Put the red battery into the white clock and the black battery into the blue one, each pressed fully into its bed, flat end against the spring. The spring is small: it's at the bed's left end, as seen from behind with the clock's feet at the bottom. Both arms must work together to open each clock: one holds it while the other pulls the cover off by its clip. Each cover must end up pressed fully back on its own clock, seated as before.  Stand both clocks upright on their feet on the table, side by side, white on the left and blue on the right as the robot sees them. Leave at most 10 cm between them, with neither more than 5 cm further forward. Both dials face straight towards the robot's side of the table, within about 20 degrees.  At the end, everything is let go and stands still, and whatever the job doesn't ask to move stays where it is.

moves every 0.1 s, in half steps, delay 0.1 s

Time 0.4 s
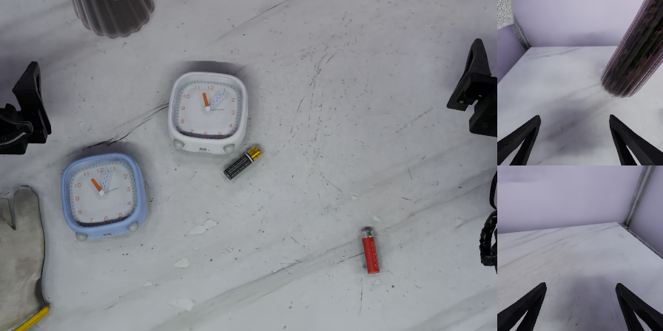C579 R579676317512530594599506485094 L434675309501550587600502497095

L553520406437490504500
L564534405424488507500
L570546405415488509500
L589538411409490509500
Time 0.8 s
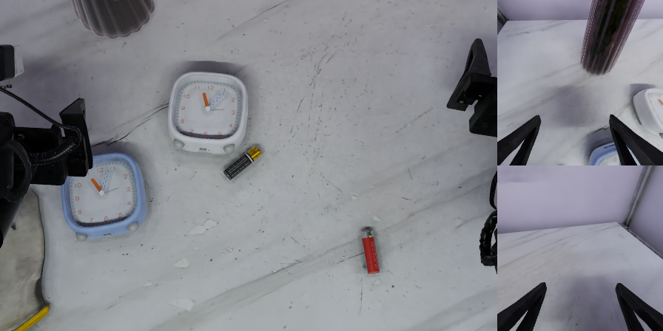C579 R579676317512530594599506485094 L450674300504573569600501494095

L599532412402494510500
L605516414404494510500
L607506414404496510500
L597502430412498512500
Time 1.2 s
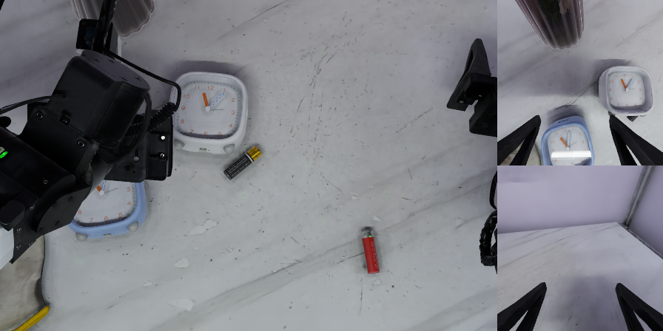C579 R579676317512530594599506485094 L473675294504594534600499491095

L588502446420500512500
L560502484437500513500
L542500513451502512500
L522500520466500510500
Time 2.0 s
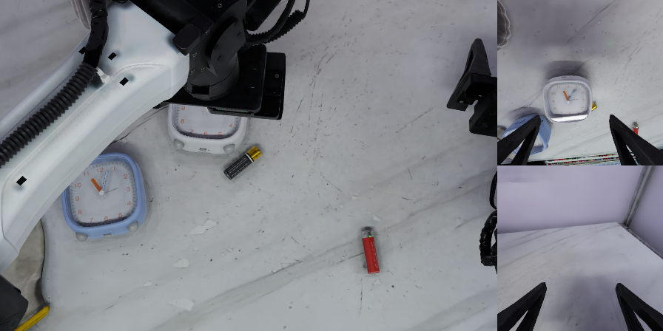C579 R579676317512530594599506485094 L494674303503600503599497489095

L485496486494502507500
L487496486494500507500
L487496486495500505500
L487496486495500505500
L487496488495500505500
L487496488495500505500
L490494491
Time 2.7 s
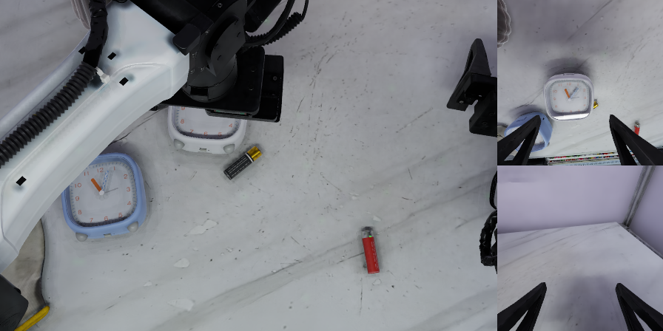C579 R579676317512530594599506485094 L493674301502600501599498489095

L495494497
L498494501
L501494504
L501496504
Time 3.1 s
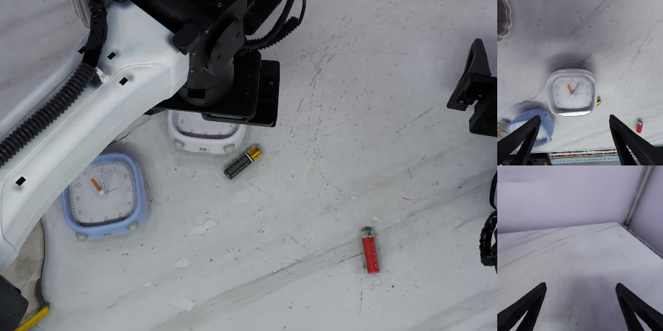C579 R579676317512530594599506485094 L492674300501600500599499489095

L501498504
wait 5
L496512499494500500500
L492522498485500502500
L489536495477498502500
L488552491468498504500
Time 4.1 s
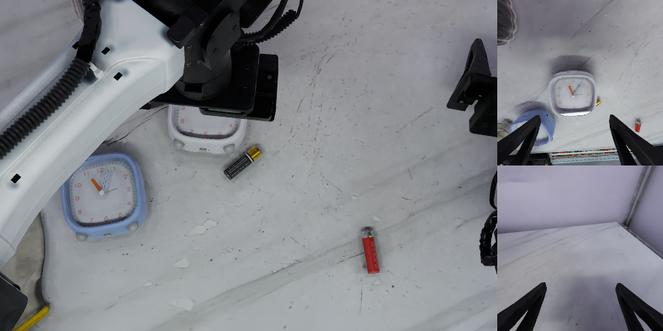C579 R579676317512530594599506485094 L492673303502600499599498490095

L489562487468498504500
L495560486472500503500
L500558485481500501500
L504558486487500501500
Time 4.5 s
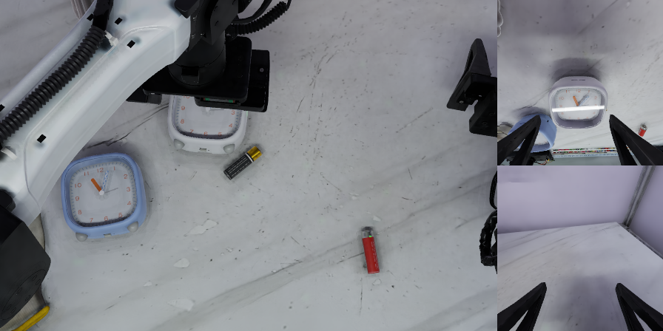C579 R579676317512530594599506485094 L490680303499599489600500491095

L505560487489500501500
L504570486487500501500
L504564486487500501500
L500558485487500503500
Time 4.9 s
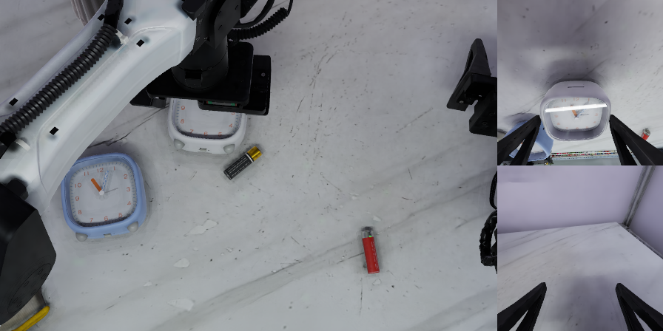C579 R579676317512530594599506485094 L490685303500599488600499491095

L499540487489500501500
L499526487491500502500
L497522487491500502500
L498522485491500502500
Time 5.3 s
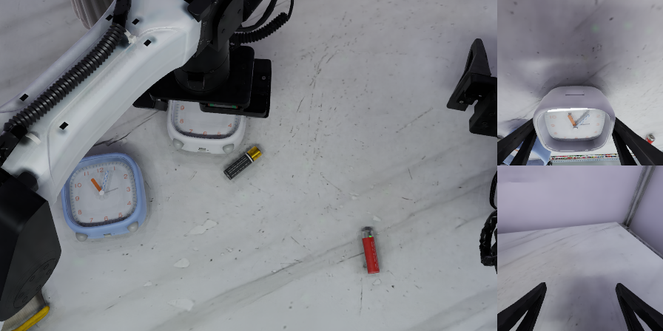C579 R579676317512530594599506485094 L490687303500599487600499491095

L498522485491500502500
L498522485491500502500
L498522485491500502500
L498522485491500502500
L497522487491500502500
L499520489493500502500
L500514494
L499506496
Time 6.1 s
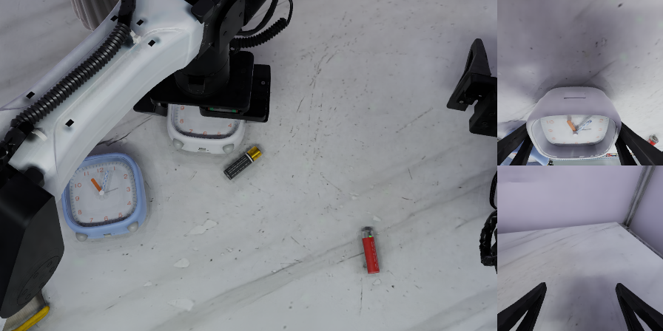C579 R579676317512530594599506485094 L490689302499599484600500491095

hold
hold
hold
R496506493487506501500 L501498498500500500483
R489512485475510502500 L500498500500500500483
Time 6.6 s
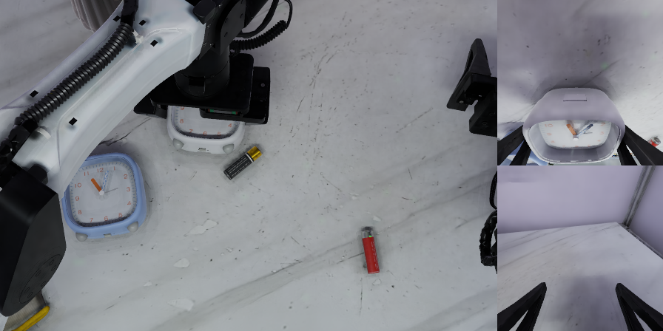C579 R579677316512532594599506485094 L490690302499599483600500491091

R483514469458516504494 L501488502504500499487
R476512457447520505494 L503478505509500498487
R472512449440524507490 L504460507519500499487
R471518443436524506493 L505444512528498497490
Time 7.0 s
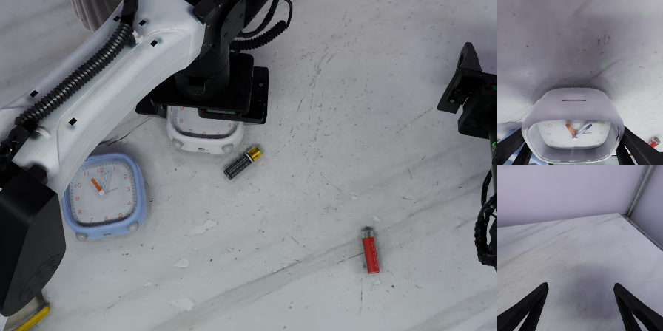C579 R573674314515547587598506480086 L490690302499599484600499491091

R473532437430524507489 L511420513547496494490
R474540431428524506493 L520398520565494488490
R470536430428524508490 L525394507583490482490
R465530429429522511493 L529402499594486479490
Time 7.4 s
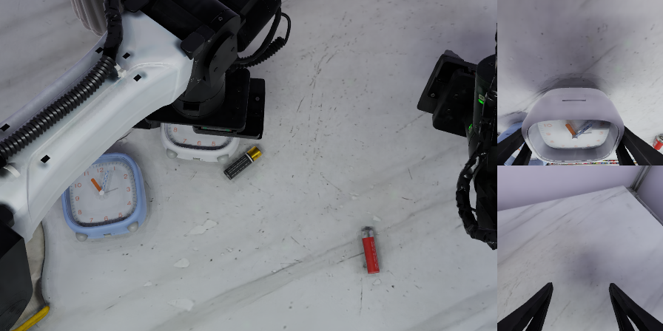C579 R565673310516570570596506472073 L489683297499600502600501490091

R465524429431522511489 L525422475598482480490
R463518426433522512493 L523434467599480478490
R461512426434522514490 L519438459599478476490
R459506427434520514493 L516432461602474475490
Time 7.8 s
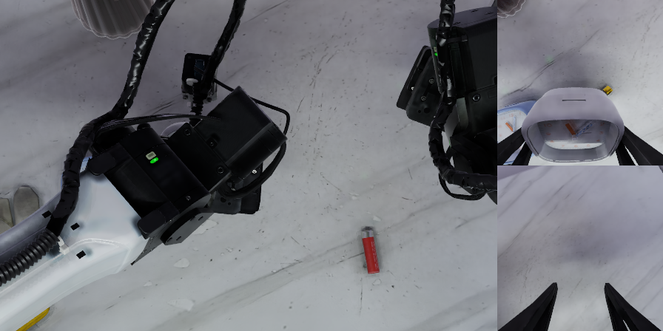C579 R557673306515586548593505462060 L488680281501593538599503490091

R461504426436520516489 L514426460602474473490
R461502426436520516493 L512424455601472470490
R459498425435520518490 L499434448600476474490
R457496427435520520493 L491446440598478480490
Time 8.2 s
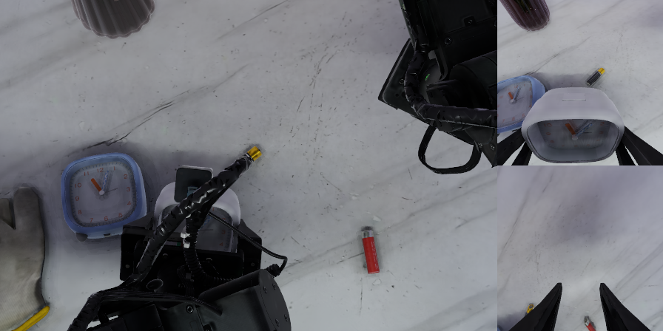C579 R549671303507596525588505454048 L489679266503570571600505491091

R461494434442518518489 L497446441591482476490
R466494442448514516493 L505446441585486474490
R479494453465510509495 L506464460568490476490
R489492464476504504500 L513480472553494479490
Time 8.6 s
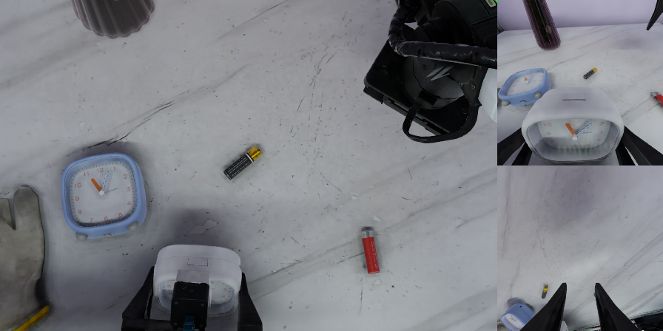C579 R543670300498600507585506447037 L489679253504541591600505493091

R499494471486502498500 L510490494538496481490
R504494478491500496500 L506496508526498486490
R506496479491500496500 L505484512517500490490
R506496479491500496500 L506478508512500493490
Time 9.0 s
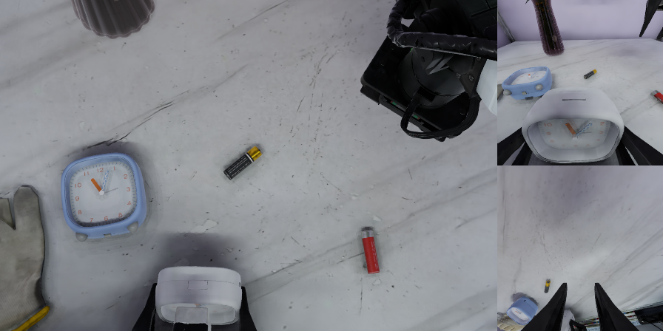C579 R542669299496600505584506446036 L489682252503532595600502496091

R506496479491500496500 L507478506512502495490
R506496479491500496500 L507478504512502495490
R506496479491500496500 L507478504511502497490
R505496483493500496500 L507478504511502497490
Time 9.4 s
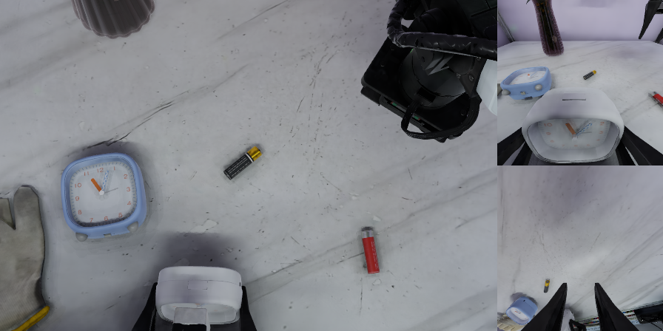C579 R543669298497600503584504446036 L489682252503531595600501496091

R501496488495500497500 L505480503509502496490
R502496494 L505482503507502498490
L503486503
L504490501
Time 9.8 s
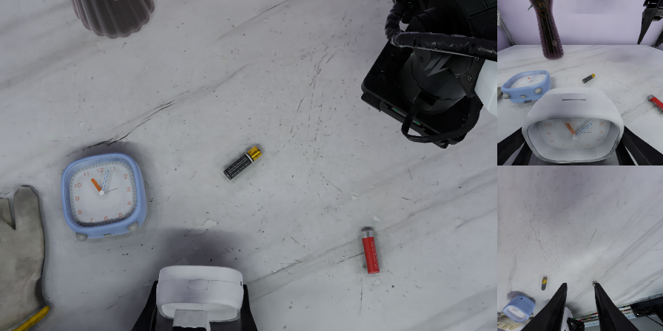C579 R543668296498600501584502446036 L490681252504528596600501496091

L502494501
L502494499
L502496499
hold
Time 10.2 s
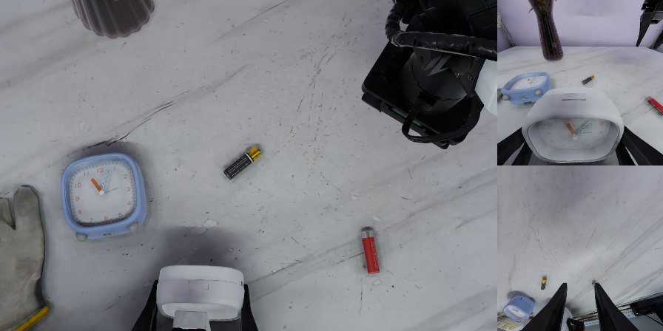C579 R543668296498600501584502446036 L490680252504527596600500495091

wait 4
L500510500
L498518499
L498526499501500498490
L498534499
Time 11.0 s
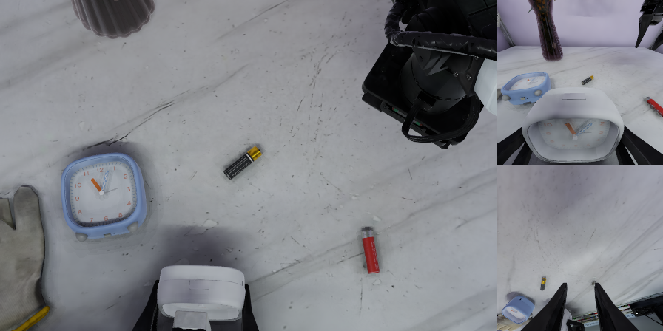C579 R543669296499600501584502446036 L490680252505527596600499495091

L496536501
L493534502
L491524502
L492518500
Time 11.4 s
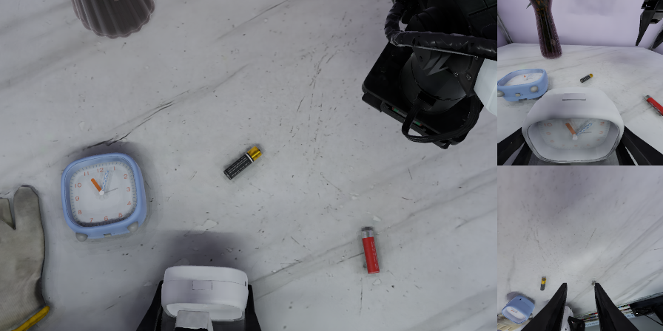C579 R543669296499600501584502446036 L491682252505527596600497495091

L492514500501500504514
L491514502
L491500502
L491490502
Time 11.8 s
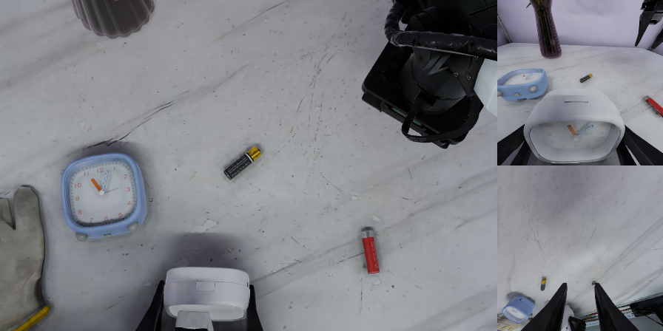C579 R543669296499600501584502446036 L491682252505527596600497495093

L492474500
L492460500
L492456500492500506500
L487462501484498512500
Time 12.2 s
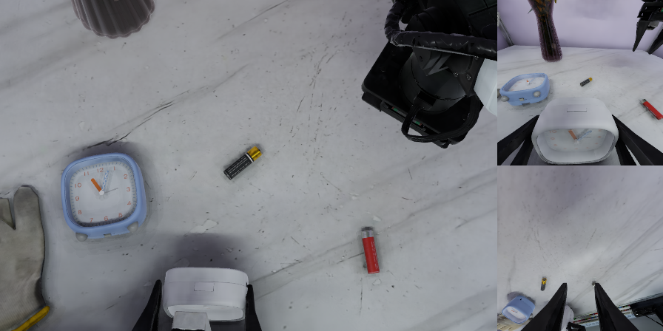C579 R543669297499600501584502446036 L491676252506527596600497495094

L486466498465500516500
L485474494447502519500
L485480488427504518500
L491488479415508517500
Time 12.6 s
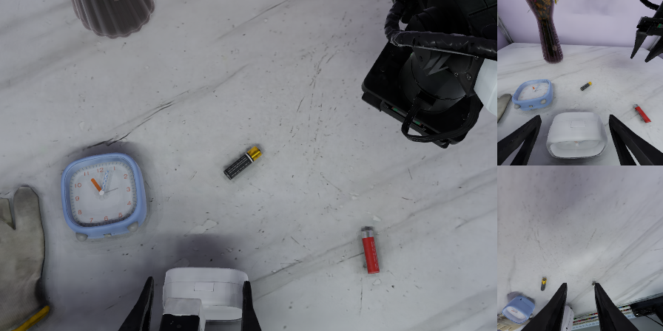C579 R543669297499600501584502446036 L490666253505543590600497496094

L495506472405512517500
L499520465399514515500
L500544459392514518500
L502556453388514519500
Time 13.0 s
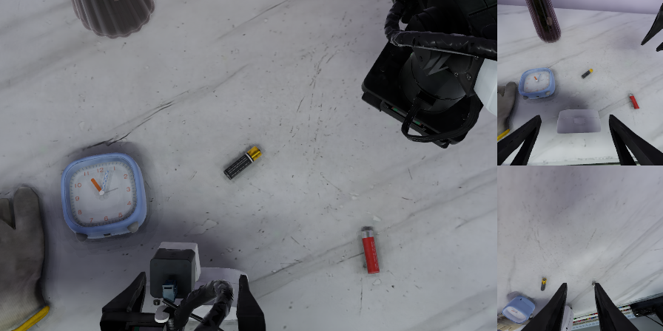C579 R543669297499600501584502446036 L489662254504576565600498497094

L503550449387514514500
L505544448386514510500
L508530446387512504500
L510518447386510500500
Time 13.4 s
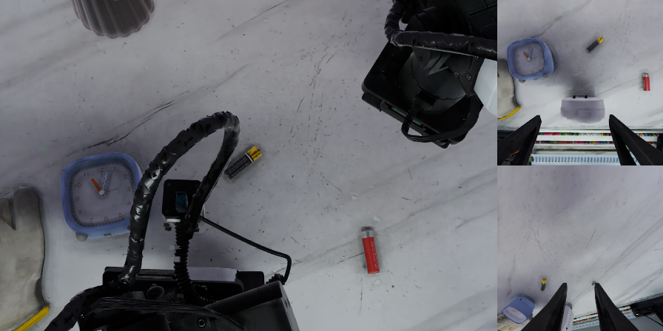C579 R543669297499600501584502446036 L488665253499598521600501497094

L511512449389508498500
L511506451389506496500
L511506459404504496500
L511506466418502497500
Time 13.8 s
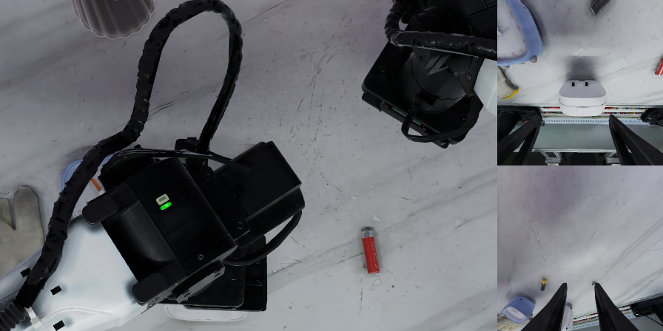C579 R543669297499600501584502446036 L488666253498597475600501496094

L511506472445500496500
L514506479468500498500
L511504480480498497500
L512504485486496496500
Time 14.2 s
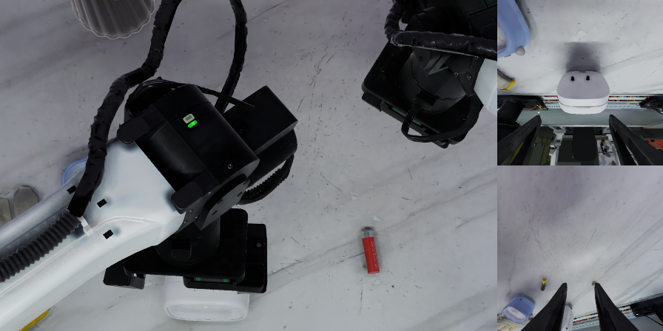C579 R543669297499600501584502446036 L489667252497592460600501494094

L512508485486496498500
L512508485486496498500
L512508485486496498500
L512508487486496496500
L511508488488496499500
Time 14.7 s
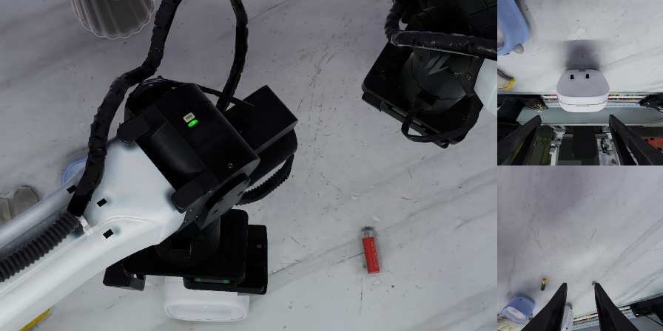C579 R543669297499600501584502446036 L489667252497591458600500495094

L508506492492496498500
L505504495
hold
hold
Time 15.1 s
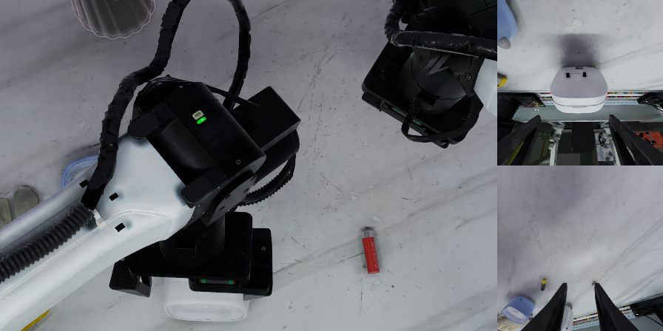C579 R543669297499600501584502446036 L490667251499589455600499496094

hold
hold
L503508497492498500500
L506516493484496500500
L508528492479496501500
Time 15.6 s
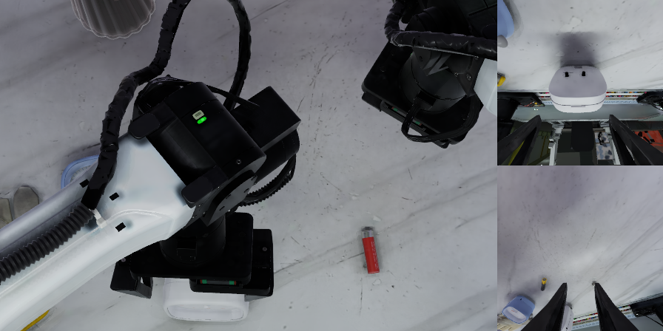C579 R543669297499600501584502446036 L491668250499588452600499497094

L508534494477496500500
L505536497486498498500
L502538501492500498500
L499542502494502498500
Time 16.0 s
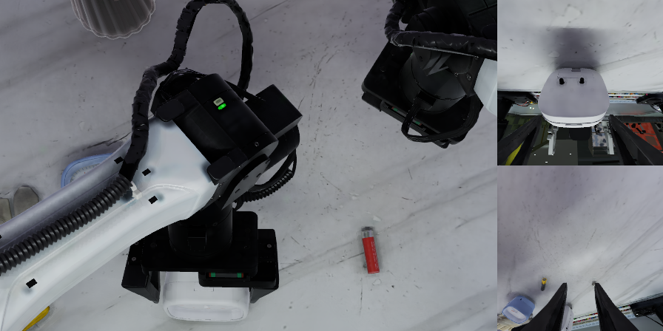C579 R543669297499600501584502446036 L491673249499584445600500499094

L499548502
L498546501
L498540501496500499500
L499522504
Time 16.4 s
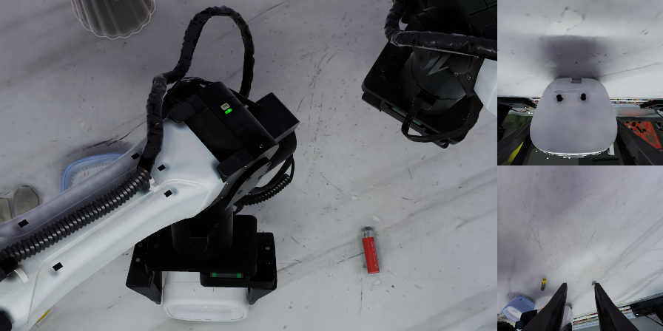C579 R543669297499600501584502446036 L491680249498582443600501498094

L501508504
hold
hold
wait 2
L498502499500500500484
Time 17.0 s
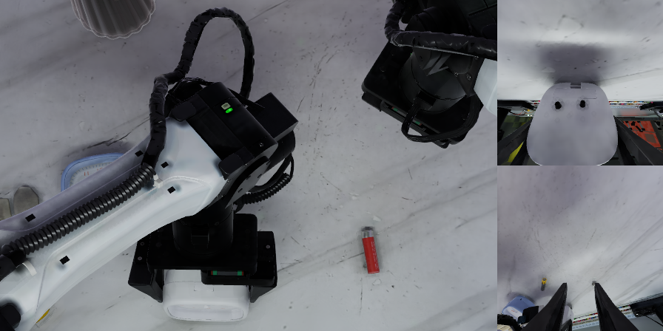C579 R543669297499600501584502446036 L491680249499582443600500498094

L498502499500500500484
L498502499500500500487
L498502499500500500488
L498502499500500500488
L498496501504502499490
L499488502511502499490
L498476506527500501490
L497464510541500502490
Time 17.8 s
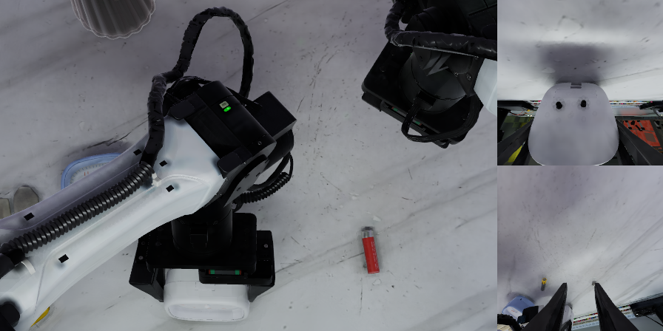C579 R543669297499600501584502446036 L491680249500583444600499499091

L504452524562504500490
L515446537576506495490
L525462548581512490490
L533480558582516488490
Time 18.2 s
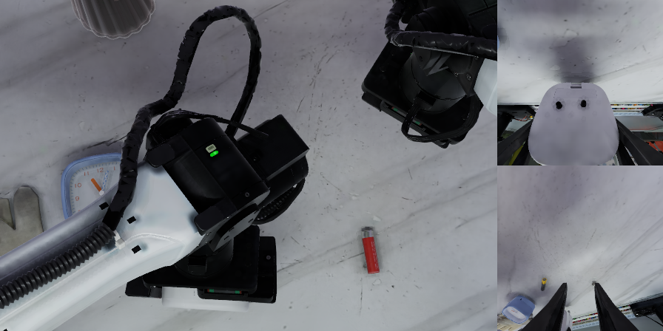C579 R543669297499600501584502446036 L492674251499595470600499493091

L540494562582520486490
L545496567583522482490
L550486569585522476490
L558474573586522471490
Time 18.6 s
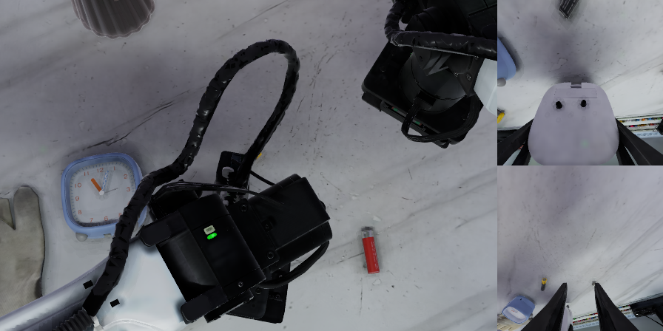C579 R543669297499600501584502446036 L495678255500600502598501479091

L563466574588522465490
L568462573586522462490
L570456572587522458490
L577448571586522454490
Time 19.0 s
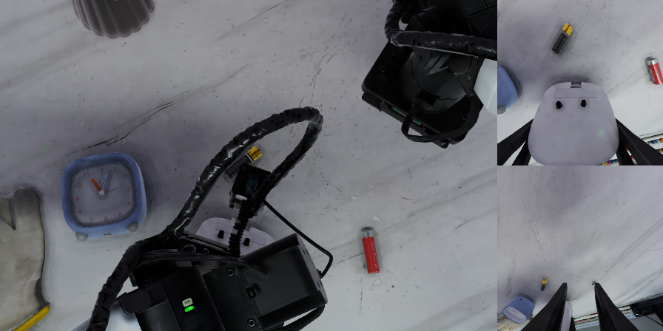C579 R543669297499600501584502446036 L498681259511594533594501465091

L579438570586522448490
L581430569585520443490
L574440567580518446490
L565450560575516449490
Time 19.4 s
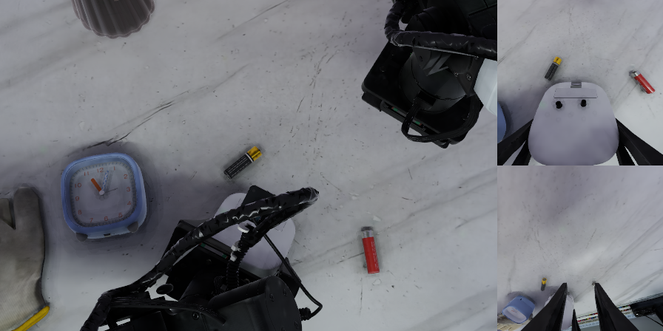C579 R543669297499600501584502446036 L503684265530577557588501452091

L553456549561512454490
L544460536552508460490
L533462523538502466490
L523466516530498473490
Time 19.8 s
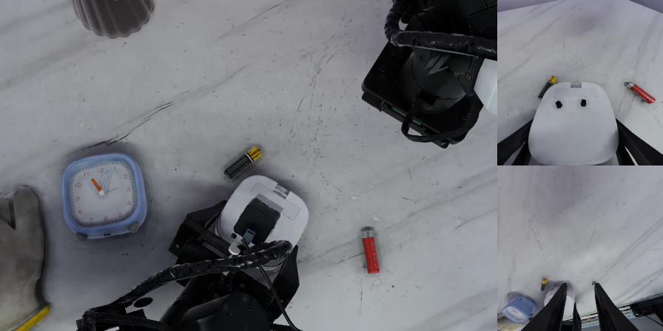C579 R543669297499600501584502446036 L505686269543559569584501446091

R499502498 L520466511527496476490
R495500497 L518466511525496475490
R476504488502504501500 L518468511525496474490
R454506478503506503500 L516468510525496474490
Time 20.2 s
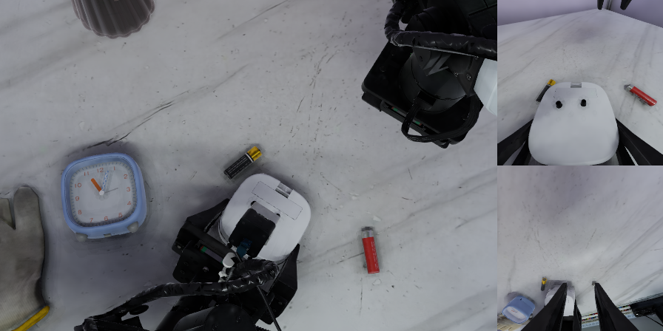C579 R543669296498600501584502446036 L506687269546551573584501446091

R419524454502508501500 L514470510525496475490
R396536438500510500500 L513474507522496477490
R382538430500510500500 L513482507518496480490
R379534434502510501500 L513490507513496483490
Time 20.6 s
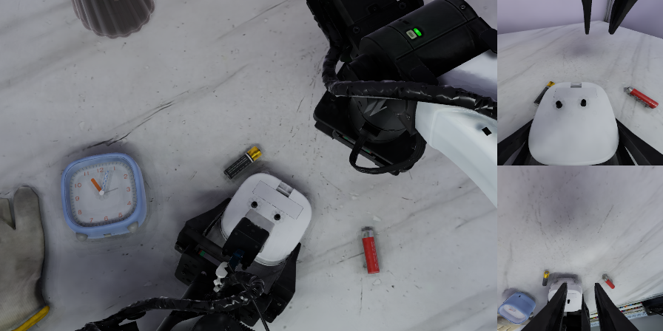C579 R527673287498600500585501447036 L507688269549542576584500446091

R401530445502508501500 L509498504509498488490
R425528456500506500500 L508506502506498491490
R465514476 L504504501
R490502489500504500500
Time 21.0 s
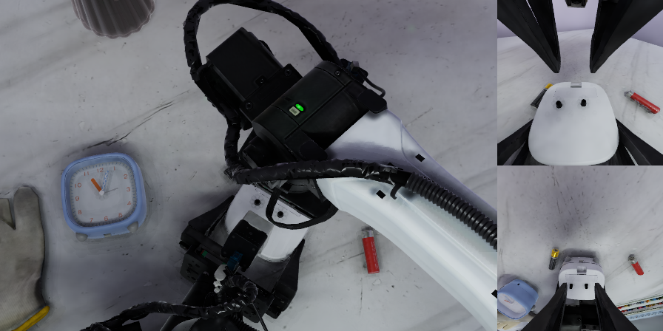C579 R512677279498600500585502448036 L508689270550537578585499447091

R502498499
R502498499
R502498499
R503498497 L501502496
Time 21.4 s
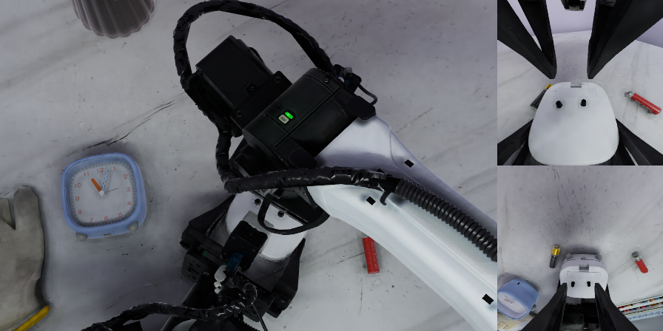C579 R512677279498600501585502447036 L508689271550537579585499447091

R502498499 L499502496
R502498499 L499502496
R502498499
R502498499
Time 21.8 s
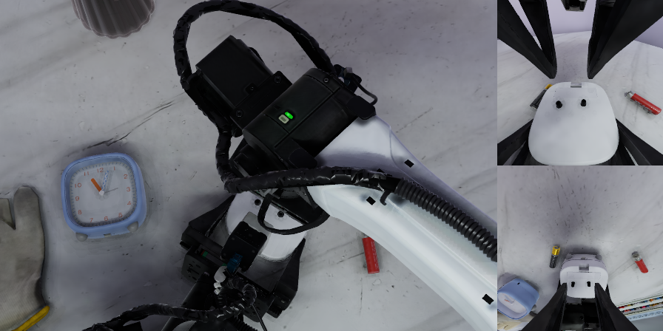C579 R512677279498600501585502447036 L508689270550536579585499447091

R502498499
R502498499
R502498499
R502498499
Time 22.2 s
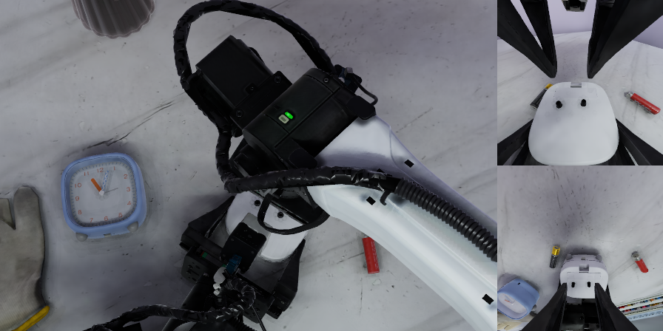C579 R512677279498600500584502447036 L508689270550536579585498447091

R502498499
R504508499
R508518502502498501500
R509532504
R506536508
R501532511503498503500
R498530508
